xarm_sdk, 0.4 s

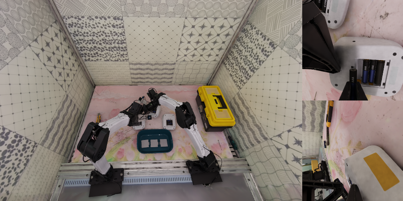R 391 87 64, -28 79 -55, 36 -44 -82, 0. L 350 111 72, 45 -13 -89, -89 2 -45, 9. Camera -110 63 902, 60 -7 -80, -9 -100 2
right.set_servo_cartesian([391.0, 87.1, 63.9, -123.6, -9.4, 25.7])
right.set_gripper_position(0)
left.set_servo_cartesian([350.0, 111.4, 72.1, -153.0, -6.1, -94.3])
left.set_gripper_position(86)

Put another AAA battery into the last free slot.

right.set_servo_cartesian([391.7, 84.1, 55.2, -125.4, -9.0, 25.5])
left.set_servo_cartesian([348.2, 111.0, 62.0, -154.4, -5.6, -94.7])
left.set_gripper_position(0)
